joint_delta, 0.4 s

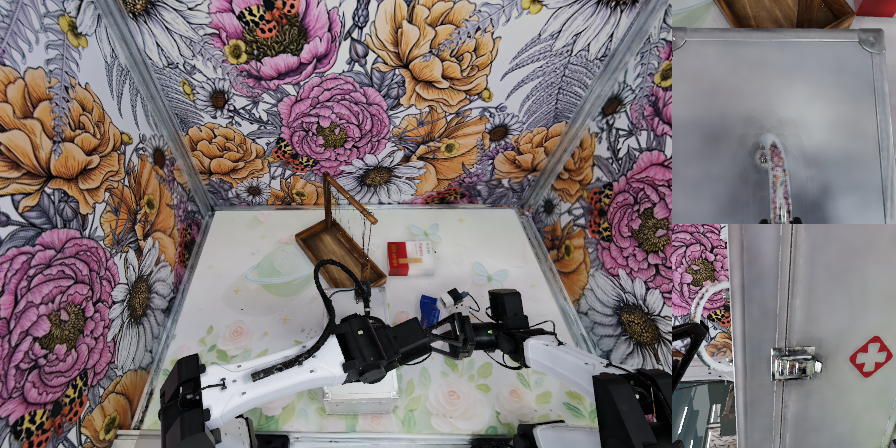R joints 6 81 27 -2 -78 33, 214 -117 139, 1 98 -18, 5 -18 -98, 92. L joints -69 90 79 -65 -35 -66, 205 43 204, 60 3 -80, 4 -100 -1, 10. Camera -71 75 892, 64 3 -77, 2 -100 -3

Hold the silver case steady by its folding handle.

R500499499461496501501 L503502509497501504500
